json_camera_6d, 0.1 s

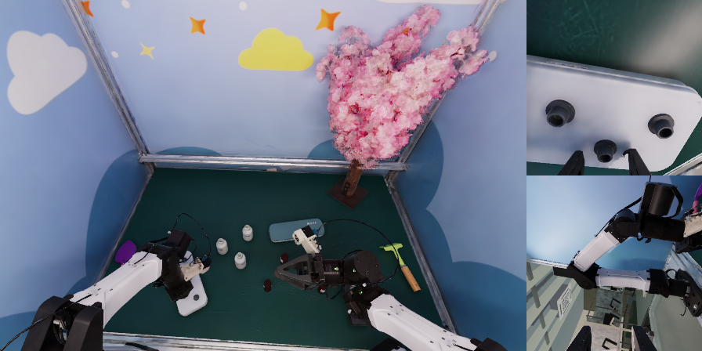R 43 231 580, -99 -4 -10, -11 57 81, 32. L -260 367 773, -1 69 73, 64 56 -52, 36. Camera 860, 0 -68 -73
{"right": {"position": [0.043, 0.231, 0.580], "rotation": [-0.023, -0.818, 0.575, -0.109, 0.574, 0.812], "gripper": 0.032}, "left": {"position": [-0.260, 0.367, 0.773], "rotation": [0.768, -0.463, 0.442, 0.640, 0.562, -0.524], "gripper": 0.036}}

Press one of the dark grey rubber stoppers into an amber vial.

{"right": {"position": [0.043, 0.231, 0.580], "rotation": [-0.023, -0.817, 0.576, -0.108, 0.575, 0.811], "gripper": 0.032}, "left": {"position": [-0.260, 0.367, 0.773], "rotation": [0.768, -0.464, 0.442, 0.641, 0.562, -0.523], "gripper": 0.036}}
